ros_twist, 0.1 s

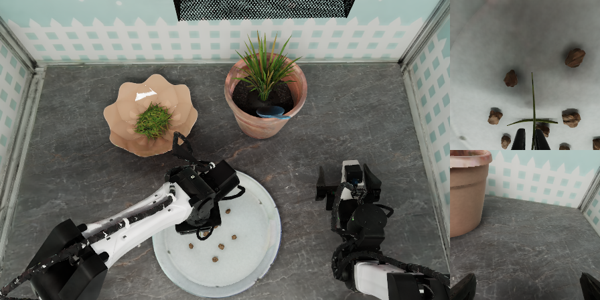R 360 -310 109, 98 -3 -22, 0 -98 17, 94. L 246 38 45, -3 3 -100, 18 -98 -4, 6. Camera 58 -34 916, 40 1 -91, 0 -100 -1

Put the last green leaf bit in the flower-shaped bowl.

right_twist: {linear: {x: 0.000, y: 0.000, z: 0.000}, angular: {x: 0.00, y: 0.00, z: 0.00}}
right_gripper: {position: 0.094}
left_twist: {linear: {x: 0.000, y: 0.000, z: 0.000}, angular: {x: 0.00, y: 0.00, z: 0.00}}
left_gripper: {position: 0.000}
